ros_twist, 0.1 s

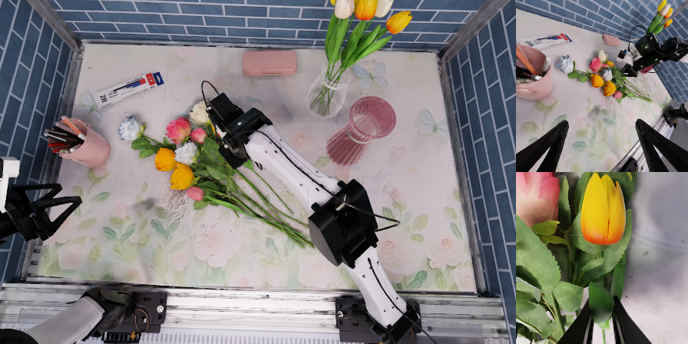R 396 44 17, 13 11 -98, 68 -74 1, 21. L 236 380 196, 59 -59 -54, -35 -80 49, 92. Camera 146 -9 747, 26 0 -96, 3 -100 1

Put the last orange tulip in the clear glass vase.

right_twist: {linear: {x: 0.003, y: -0.009, z: 0.003}, angular: {x: 0.00, y: 0.00, z: 0.00}}
right_gripper: {position: 0.020}
left_twist: {linear: {x: 0.000, y: 0.000, z: 0.000}, angular: {x: 0.00, y: 0.00, z: 0.00}}
left_gripper: {position: 0.092}
